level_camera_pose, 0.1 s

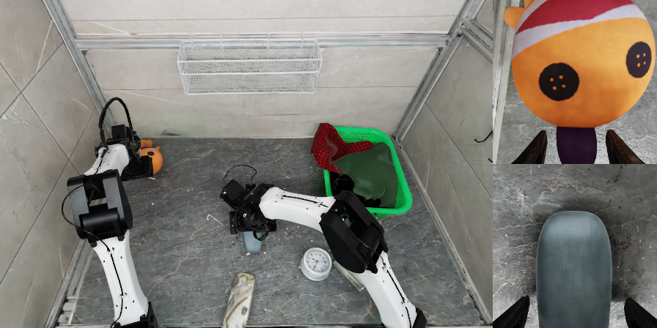R 14 837 449, -1 96 27, 100 -1 7, 91. L -374 790 628, -6 93 37, 98 -1 19, 56. Camera 860, 0 76 65, 100 1 0
R504709362499596527600499507091 L406697407494593537598499519056

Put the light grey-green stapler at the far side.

R507695354499596527600499509092 L411685400493592537598500519057
